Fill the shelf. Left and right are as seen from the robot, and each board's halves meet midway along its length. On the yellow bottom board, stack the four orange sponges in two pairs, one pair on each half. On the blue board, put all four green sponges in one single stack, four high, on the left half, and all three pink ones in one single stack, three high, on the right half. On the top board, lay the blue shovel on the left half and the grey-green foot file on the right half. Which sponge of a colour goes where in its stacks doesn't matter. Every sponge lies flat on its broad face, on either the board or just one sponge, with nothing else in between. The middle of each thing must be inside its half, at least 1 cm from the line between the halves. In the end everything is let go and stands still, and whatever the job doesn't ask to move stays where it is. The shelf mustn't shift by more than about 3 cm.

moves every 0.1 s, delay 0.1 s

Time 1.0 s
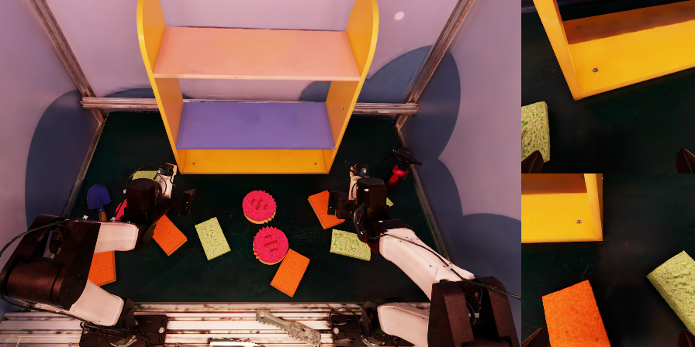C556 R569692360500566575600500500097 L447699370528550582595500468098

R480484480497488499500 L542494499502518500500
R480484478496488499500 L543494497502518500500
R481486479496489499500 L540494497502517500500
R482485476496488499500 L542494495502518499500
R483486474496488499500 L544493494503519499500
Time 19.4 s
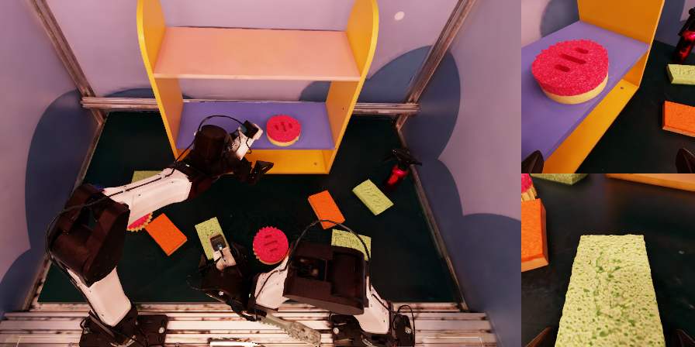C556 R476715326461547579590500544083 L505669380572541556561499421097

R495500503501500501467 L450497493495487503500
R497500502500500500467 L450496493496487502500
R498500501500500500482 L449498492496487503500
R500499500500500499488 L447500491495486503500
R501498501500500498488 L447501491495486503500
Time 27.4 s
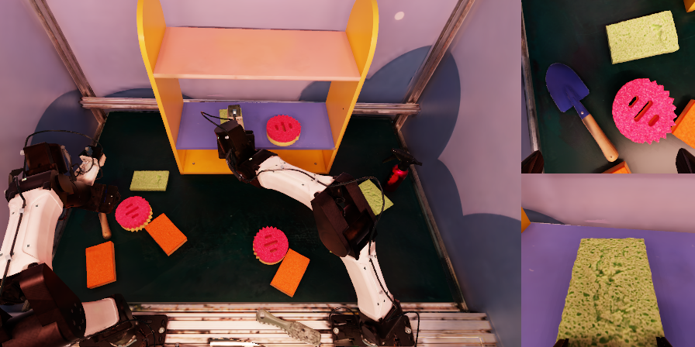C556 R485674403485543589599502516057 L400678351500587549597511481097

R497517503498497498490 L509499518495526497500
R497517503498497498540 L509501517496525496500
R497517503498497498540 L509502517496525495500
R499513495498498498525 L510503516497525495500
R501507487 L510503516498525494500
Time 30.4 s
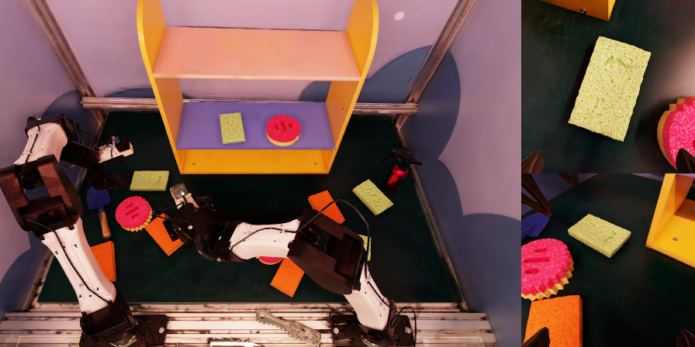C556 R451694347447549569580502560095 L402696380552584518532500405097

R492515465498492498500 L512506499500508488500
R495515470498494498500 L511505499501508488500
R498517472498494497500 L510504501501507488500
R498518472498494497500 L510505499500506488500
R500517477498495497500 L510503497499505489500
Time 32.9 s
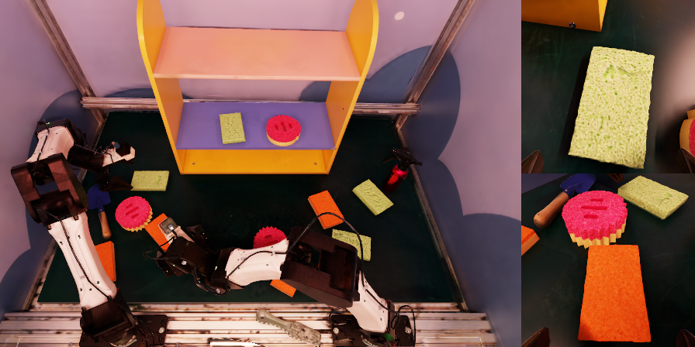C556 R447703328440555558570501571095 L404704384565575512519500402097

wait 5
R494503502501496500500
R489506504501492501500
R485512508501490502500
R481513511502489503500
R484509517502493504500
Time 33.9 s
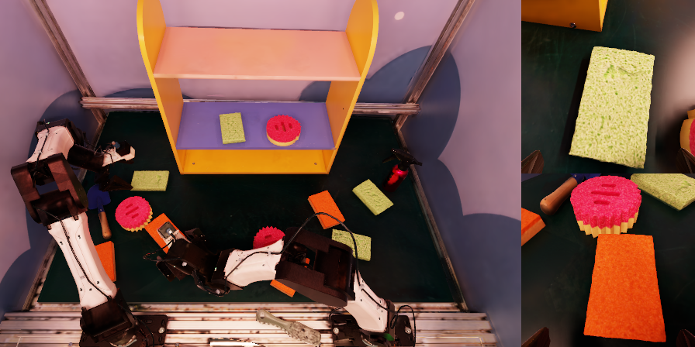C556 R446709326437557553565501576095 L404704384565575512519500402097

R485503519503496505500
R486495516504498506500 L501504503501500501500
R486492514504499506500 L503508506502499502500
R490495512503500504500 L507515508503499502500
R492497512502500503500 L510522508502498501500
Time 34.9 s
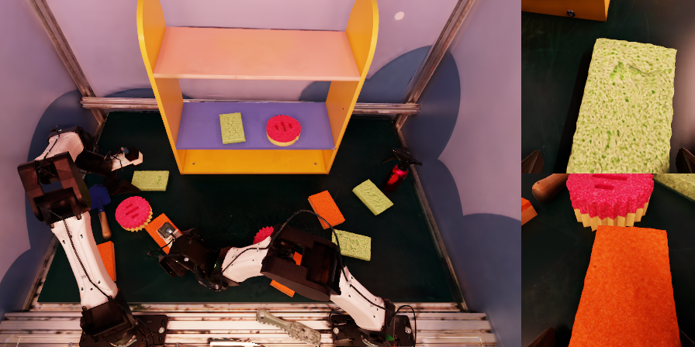C556 R443715329435556551561500579081 L407712386564576514519503402097

R496497509501500502467 L508509495
R497495507501500501481 L507505497
R500494504500500499486 L506505497
R502491500500501498486 L506504497498500499480
R503488496500501497486 L505503497498500499480
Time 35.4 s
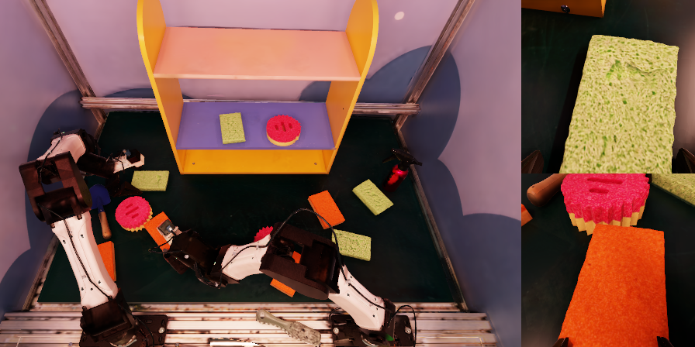C556 R442715331434556551562501579058 L408714385564576514519502402093

R505480489500502496490 L505503497498499499460
R507472483500504495490 L505503497498500499466
R505458482501504500490 L505500496497500499481
R500444481503504506490 L505495495497500499483
R497441487504504510490 L504494494496499500483
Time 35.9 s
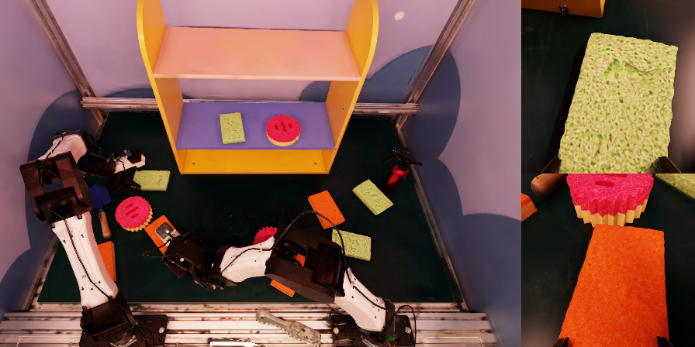C556 R443712327438559551562499578058 L409714385564576513519501402062

R508450507505507511490 L503490491494499501483
R518462523506509511490 L503486489493498502490
R523471531506510511490 L502483488493498504490
R526473539506512511490 L501476486492498507490
R526469541507512511490 L501470484492498510490
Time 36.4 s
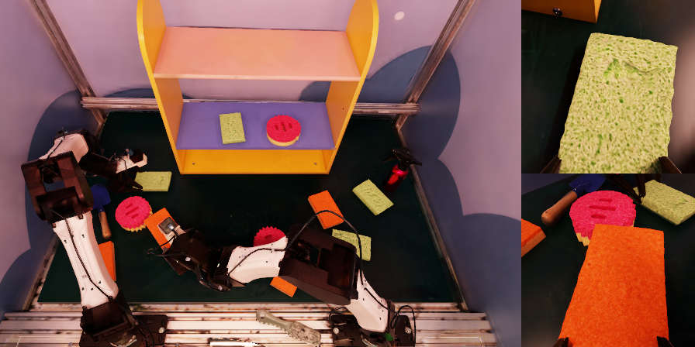C556 R447704330436553556566501575058 L410713383564576510521495402062

R526466540508511511490 L501466483491497511490
R528467539508511511490 L501465482491497512490
R530469538508511511490 L501466480491496513490
R531471537509511510490 L501467479491496513490
R520470525508508509490 L499475483493497510490
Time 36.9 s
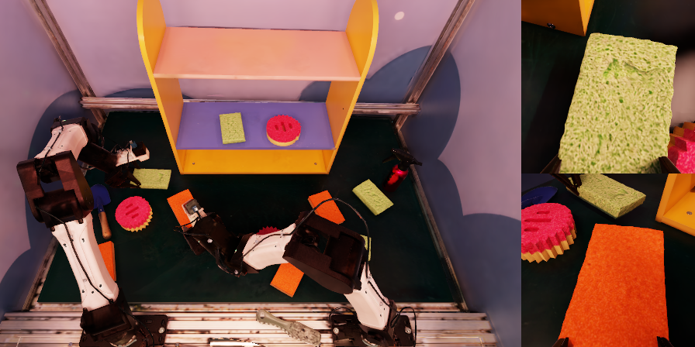C556 R459705345442548565575502566058 L412703379555583505524490404062

R521469524508508508490 L500475483493496510490
R524469525509508509490 L502475482493494511490
R532472529509510508490 L504470480493494513490
R538474534509511508490 L509465480493493514490
R538472533509511508490 L511465481494491515490
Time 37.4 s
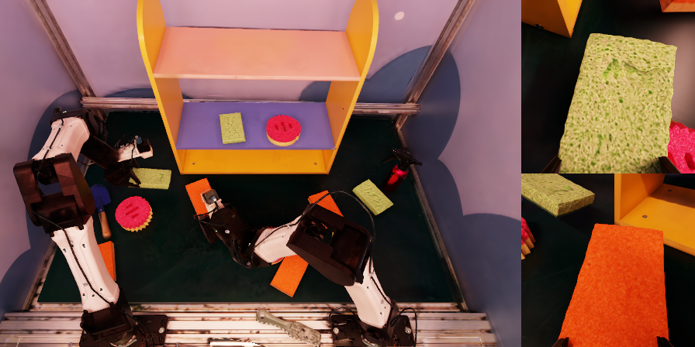C556 R469706355447544572581502558058 L415694375546589502530486406062

R537471530510511508490 L511468480493490515490
R537470527510510508490 L513472480494489515490
R538470526511510508490 L514473482495488514490
R540470525511510508490 L516474483496488513490
R526469518510508507490 L508481488497490510490
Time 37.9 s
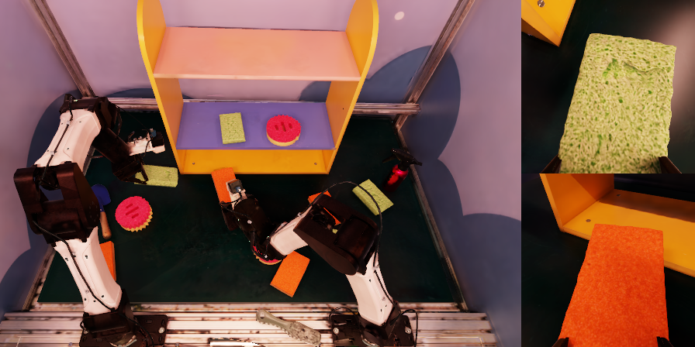C556 R485707366456540580588502548058 L424683370533595500540486410062

R526469516510508507490 L508483489498490510490
R530469516510508507490 L509484490499490510490
R539472517510510506490 L513481490500489511490
R546473519510511505490 L516479490502489512490
R545471518511511506490 L516480491503488512490
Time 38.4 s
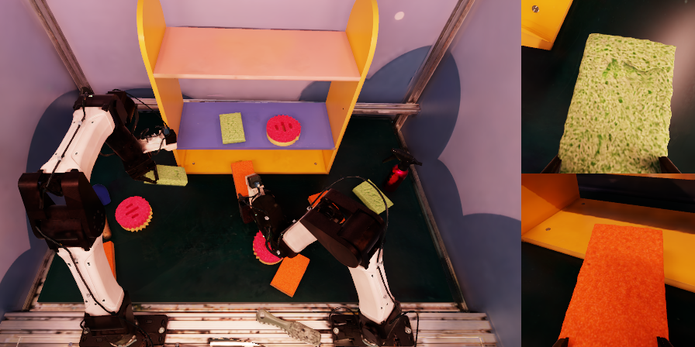C556 R498707372463535586592502538058 L432678367524597500550487414062

R544470515512510506490 L513483493503487512490
R529469511511507506490 L503488496503489510490
R529470509511507505490 L503491498503489510490
R532471508510508504490 L504491499504488510490
R541475507510509504490 L508490499505487511490
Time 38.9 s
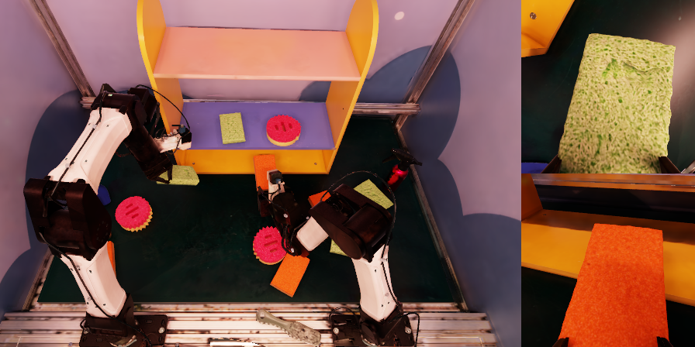C556 R513706377472530591596502528057 L440674364515599502559493420062

R547477507509511503490 L516490500507486512490
R546478505509511503490 L519490503509484513490
R530478503508507502490 L510492504508486511490
R524481501506506501490 L510494507510484511490
R521485500504505500490 L512496510512482512490
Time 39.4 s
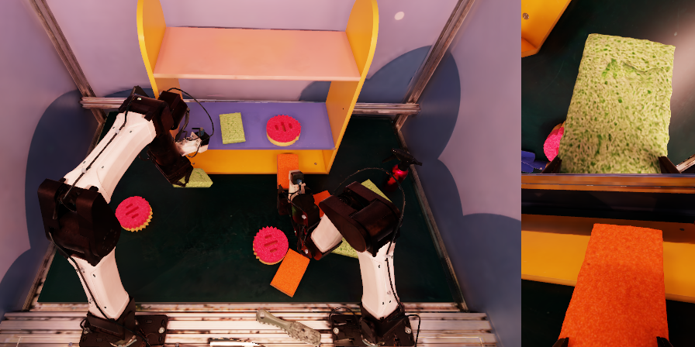C556 R529707379483528595599501517057 L451674362504600504568500426062

R517485499504504501490 L518498512514480513490
R511483500505503501490 L524500512516480513490
R504480500506502502490 L525501514518478511490
R502479500506501502490 L523502518520476511490
R502480500505501502490 L522501519522475509490
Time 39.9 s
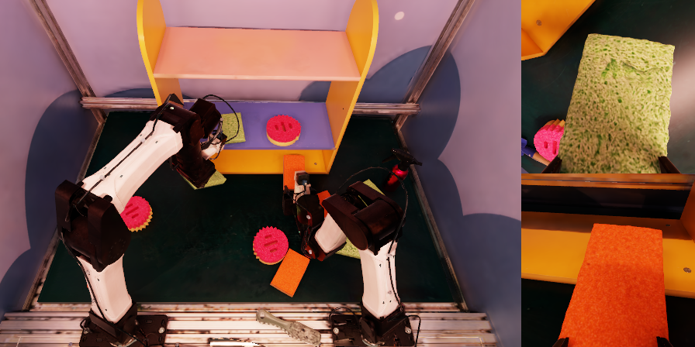C556 R534708379487529595599500514057 L463674361491598516579516440061

R502481500505501502490 L523499520524476507490
R501483501505501502490 L523491521526477503490
R501489501503501501490 L523487522528477501490
R502496500 L521483523529477499490
R502499499 L520480524529478497490
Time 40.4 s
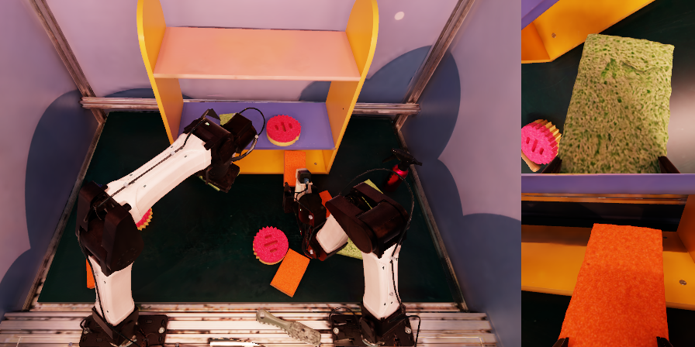C556 R534703379486525596599501514057 L476674362482593532588530464061

L519476526530479494490
L518473528531479493490
L518472529531479491490
L517472530531479490490
L516474531530479489490
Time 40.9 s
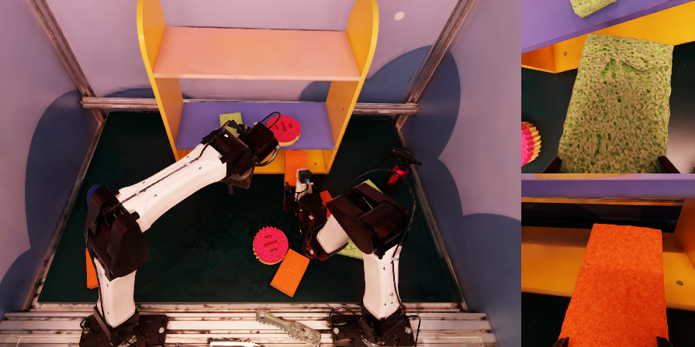C556 R534702379487524596599501513057 L485670364480584551595529490061

L515474532530478488490
L514475532529479488490
L512476530528480488490
L508477527524483490490
L506478525522485492490
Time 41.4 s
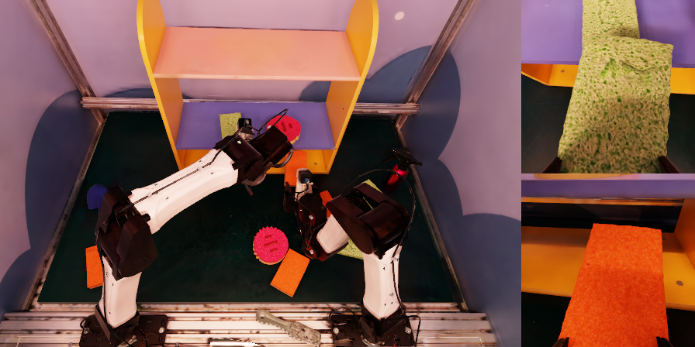C556 R534702379487524596599501513057 L491668370479573565598516514061

L505479523520487493490
L505480522520488493490
L504481520518489494490
L503485517515491496490
L502489515512492499490
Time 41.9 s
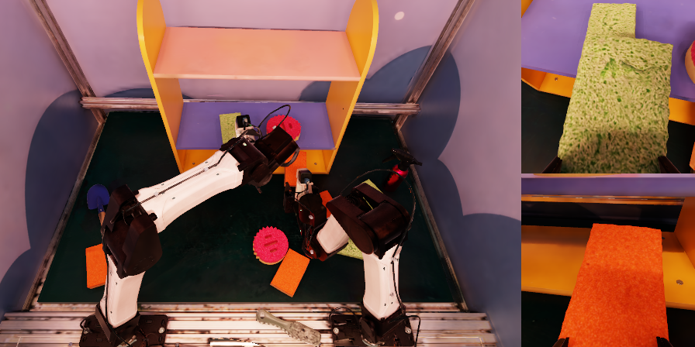C556 R534703379487525596599501513057 L494666374478567571596505526061

L501489513511493500490
L500487512510494500490
L498485511510495501490
L497484511510496501490
L497484511510496501490
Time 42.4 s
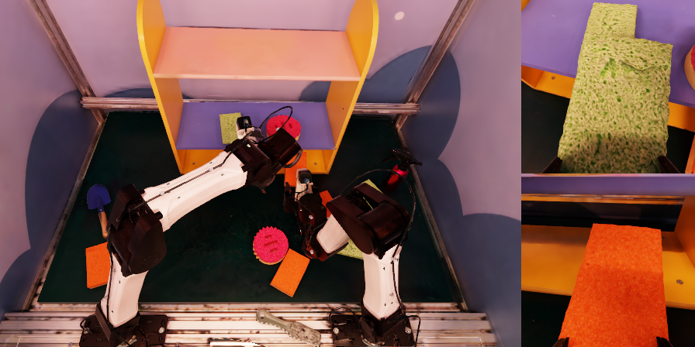C556 R534703379487525596599501513057 L495667375477566571596503529061

L497484511510496501490
L497486510508496501490
L498489507507497501490
L498493505504498501490
L498498502
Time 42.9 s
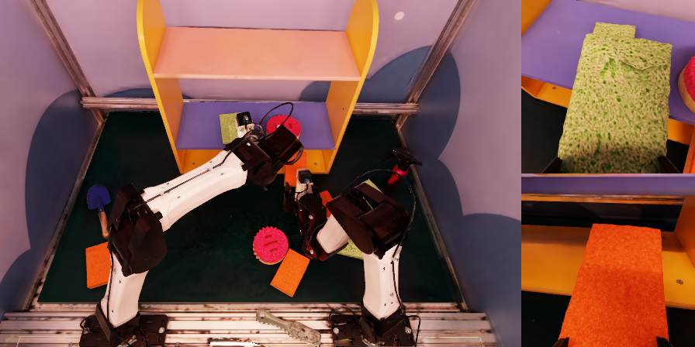C556 R534703379487525596599501513057 L494664377475561575595500532061

hold
hold
hold
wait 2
R500506503498502499490 L499504508498501499490
R500512507495504498490 L499507516497502499490
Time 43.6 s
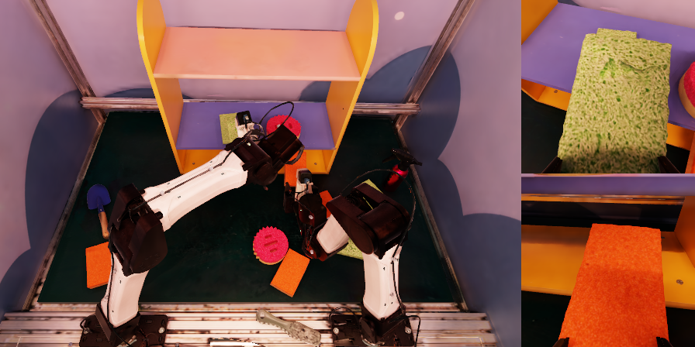C556 R534703379487525596599501513057 L494663378474559576595500532061

R500517513492506498490 L498509526495504498490
R499521518490508497490 L496512533494505497490
R497521520490508498490 L494511536493506497490
R496523520490507498490 L494511535494506497490
R495523522491505498490 L495509533495506498490
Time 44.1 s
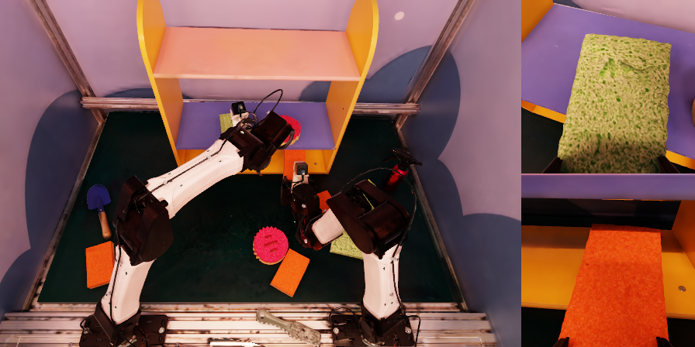C556 R533703386494530595600500507057 L490666389473562574594501533061

R494521524493503498490 L494509532495506498490
R495516525496502500490 L496506530497505498490
R498513525499502501490 L497505529499504497490
R501515520 L500506521500504497490
R501517516500501501490 L503508515500504497490
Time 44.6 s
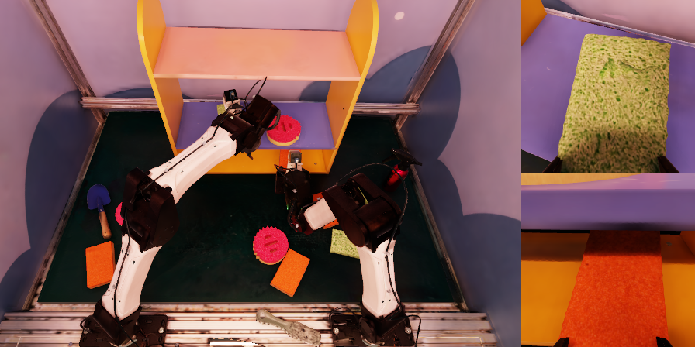C556 R530704395497531595600500504057 L485668401473564572594501534061

R500519510499500500490 L504509509499504498490
R499520507498500500490 L503512505497504499490
R498514505 L503511503497504499490
R498510505 L503509502497504499490
R498508505 L503507502498504499490
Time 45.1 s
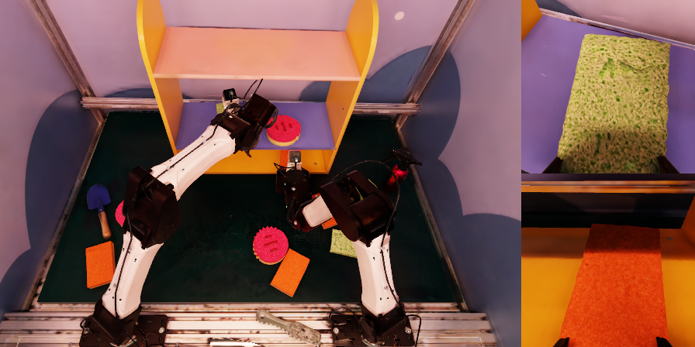C556 R531708398498533594600499502057 L484670403473564572594501533060

R498508504 L504507501498504498490
R498508504500499501538 L504507501498503498537
R498508504500499501538 L503507501497503498537
R499504496500500501525 L503505492497502499524
R500499488501500502500 L504504484
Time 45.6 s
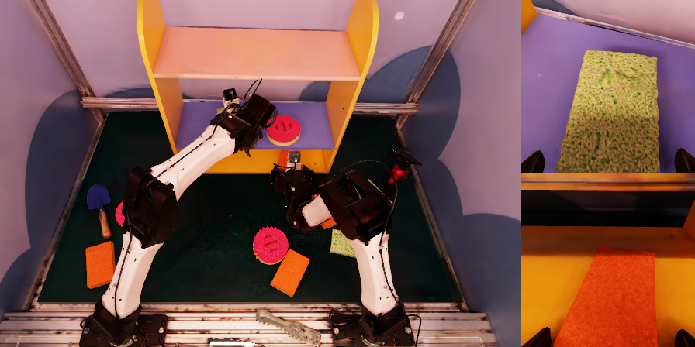C556 R531709398498533594600499502093 L485671404475564572595501532096

R500495478500500501500 L505498473498500501500
R502496469499500499500 L505484467501498500500
R503493467495497496500 L498466468506496497500
R505491470492494493500 L486457469508493497500
R517489480490492490500 L471459475509490498500
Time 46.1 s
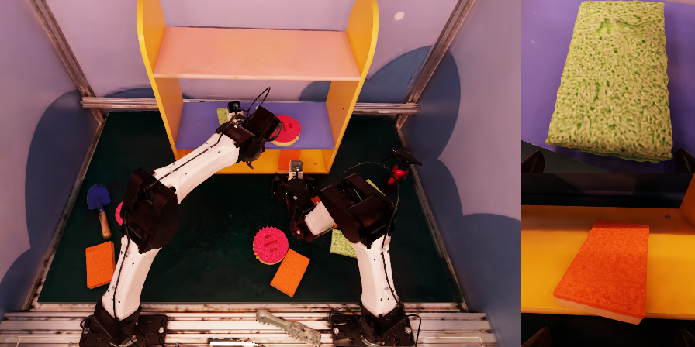C556 R533712390497538593600498504094 L486676395475568569595505530096

R526493486486490487500 L463463479509488499500
R538498488485491487500 L458471479508487500500
R542500486484491487500 L457474480508487500500
R539500481485490489500 L457475480508487500500
R535499478485488490500 L458474480509487500500
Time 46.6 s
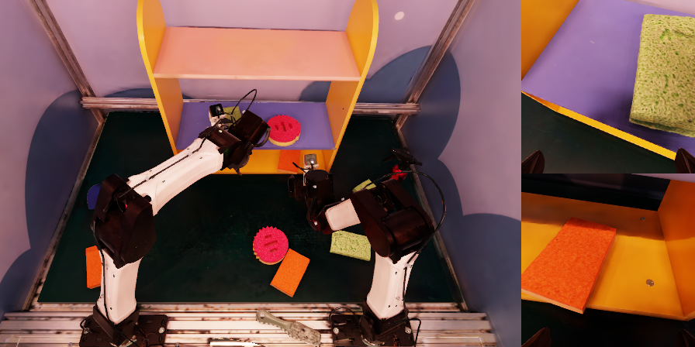C556 R546706388497548588599488510094 L475670387467565568592504539096

R533498476486488492500 L458474479510487500500
R531499475487488494500 L458476478510488501500
R529502474488488495500 L458479477509488501500
R527505473489488496500 L458480477509488501500
R524506473490488498500 L459481477510488501500
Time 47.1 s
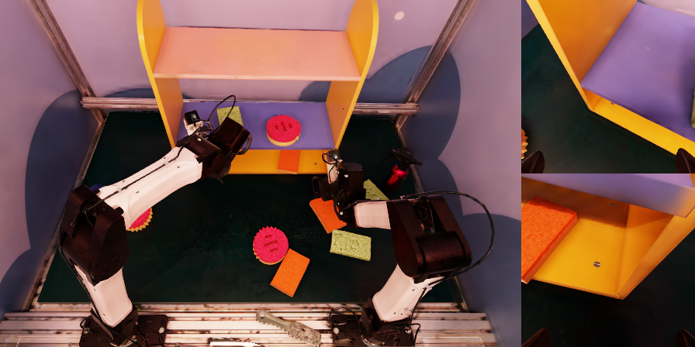C556 R563702384495557582597483518094 L460667378459562567587504550096

R522505474491488499500 L459483477510488502500
R520504475492488501500 L461486477510488502500
R518503475493488501500 L462488478510488501500
R516504474494488503500 L464492478510489501500
R514505473494487503500 L465494478510489501500
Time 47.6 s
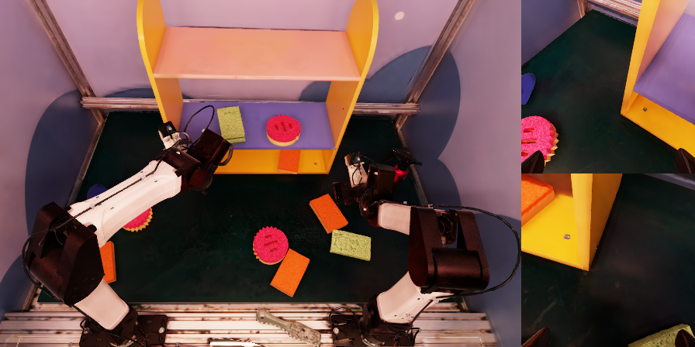C556 R577701380489562578595484526094 L447667370451558565581503559096

R512505473495488504500 L468497479510490502500
R511504473496488505500 L470499480510490502500
R509504474498488506500 L471502482509490502500
R509504474499488507500 L472504483509490501500
R507504474500489508500 L474506484510491501500
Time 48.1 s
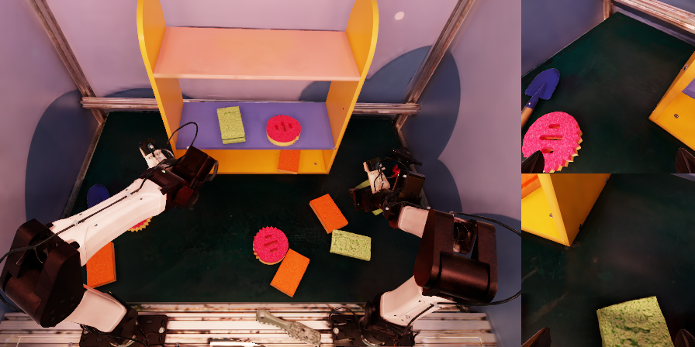C556 R589701374482562576594488532094 L436672362444554563575501566096

R505504474500489509500 L476509484510491501500
R504505474501489509500 L478511485510492501500
R504505474502489510500 L479512487510492501500
R505508475502491510500 L481515488510492501500
R506511475501492511500 L483516490510493501500
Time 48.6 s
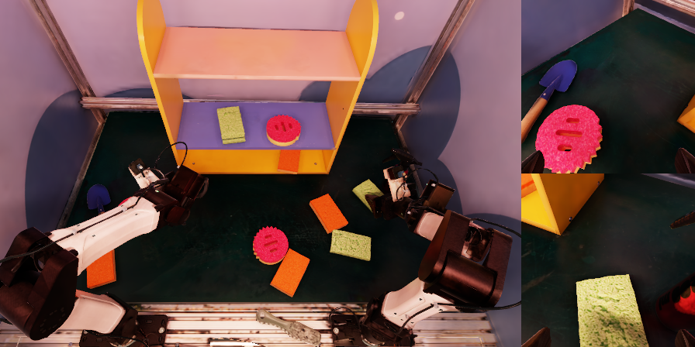C556 R600699369475556579593491536094 L429682355439551561570499571096

R505513478500495510500 L485519491510493500500
R505513481499497508500 L485522491510494500500
R496509486498497507500 L487523492509494501500
R490507490498496506500 L489522493507495501500
R486505492498495505500 L491517494506496501500
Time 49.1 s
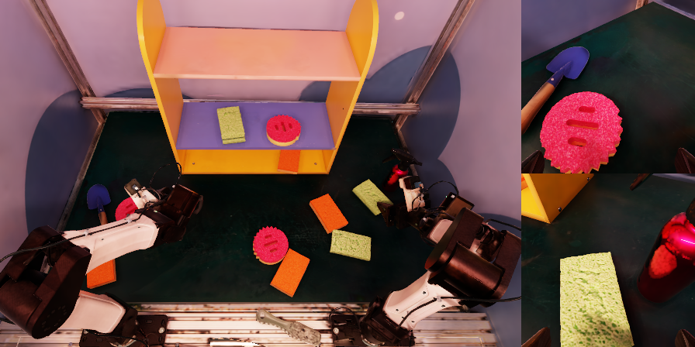C556 R607702364473553580594495534094 L424694351437549560567496574096

R486506492498496505500 L492508496506496501500
R487506492497496505500 L492505495504496502500
R487506492497496505500 L492504494502497504500
R488506492497497505500 L491505491500497505500
R491505494498498504500 L490505490499497505500
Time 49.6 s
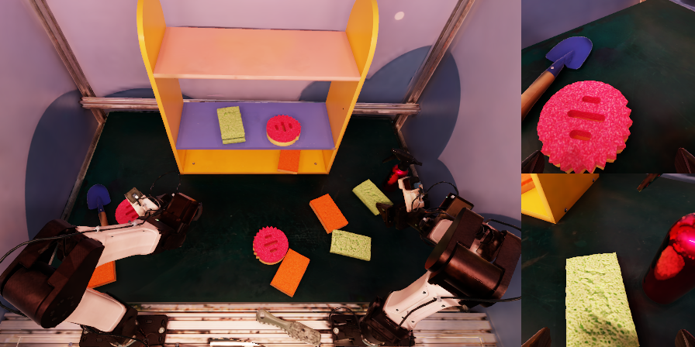C556 R606702363471553580593496537094 L423700349437548561567494574096

R493504495498499503500 L491503491499497505500
R496502497 L491503491499497505500
L490504491498497505500
L491503491499497505500
L492501493499497505500
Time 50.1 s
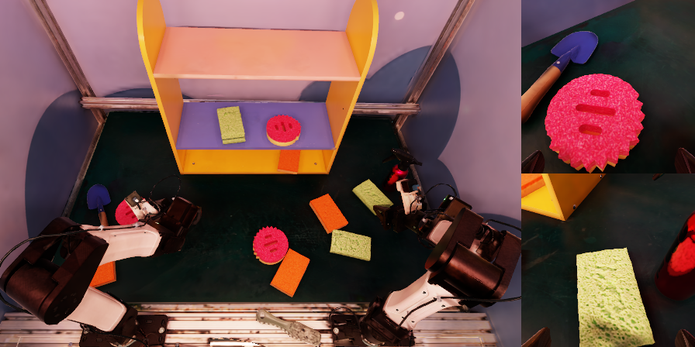C556 R604703362468554578593500538094 L422702347436549559567498574096

L493499494500497505500
L493498495501497504500
L493496495501497504500
L494496495501497504500
L494497495501498503500
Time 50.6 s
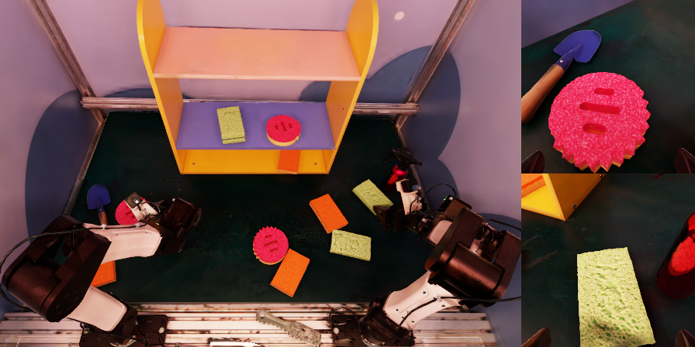C556 R604703362468554578593501538094 L421703347435548558566499575096

L495498496500499503500
L497499497
hold
hold
hold
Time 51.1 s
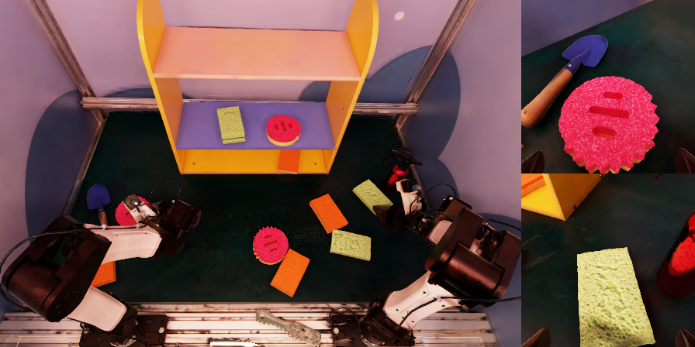C556 R604703362468554578593501538094 L419702346432546557565501576096

hold
L501501506501501499500
L500504511502502498500
L499506517504502497500
L498510521504503497500
L496514521503504497500
L494516521502505497500
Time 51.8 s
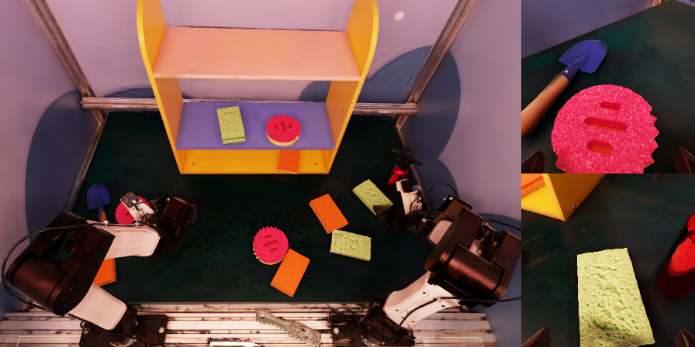C556 R604703362468554578593500538094 L417703349431544558564498577096

L493519518501504497500
L493521517501504497500
L496521514500504497500
L498519510499504497500
L501516508499504497500
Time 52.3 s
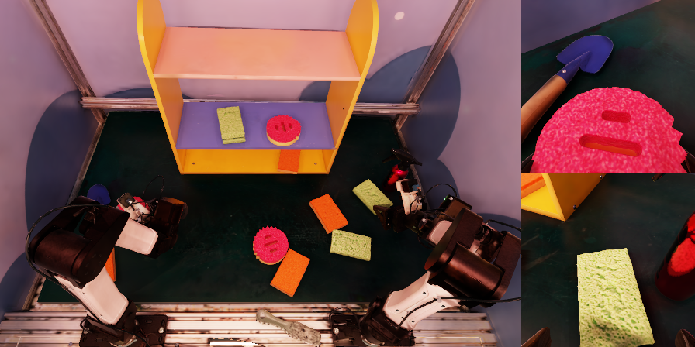C556 R604703362468554578593500538094 L411711351430544556563501578096

L501515505498503497500
L502512504498503497500
L503510504499503497500
L505507505500504497500
L505507505500504497500
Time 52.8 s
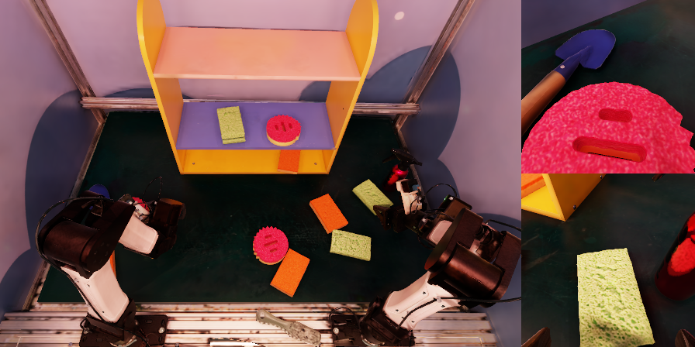C556 R604703362468554578593500538094 L410713352429544555563502578096

L505506504499504497500
L505506505499503497500
L504505504499503497474
L503503503500502498474
L504499502499502498486
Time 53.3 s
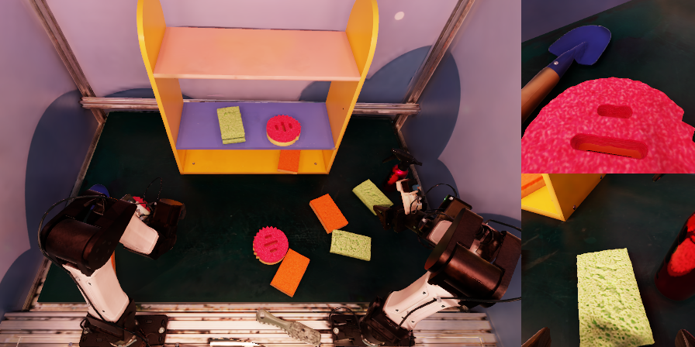C556 R604703362468554578593500538094 L410714352431545557564501577085

L504496501497503499486
L509495503495505499486
L513494505493507499490
L524490512492512499490
L533486518492516498490
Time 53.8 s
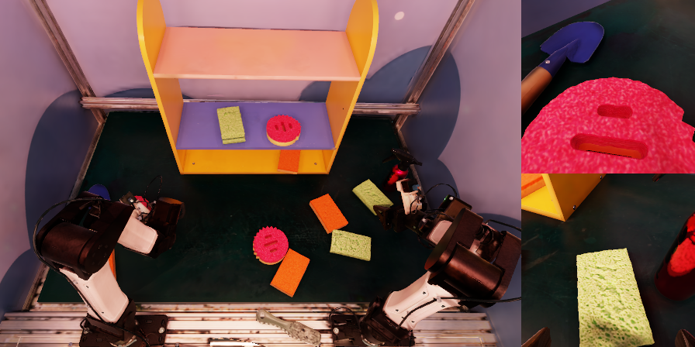C556 R604703362468554578593500538094 L412714353434549558567503574085

L541482521494519498490
L542480521495519498490
L541479520496518499490
L541476519497517499490
L542473518498517498490
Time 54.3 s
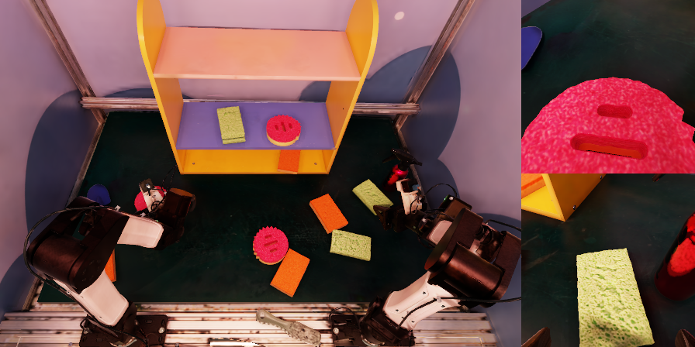C556 R604703362468554578593500538094 L426710361450555567582506556085

L543471517499517498490
L531476512500513499490
L531475510501513499490
L533473508501514499490
L542467511502516498490
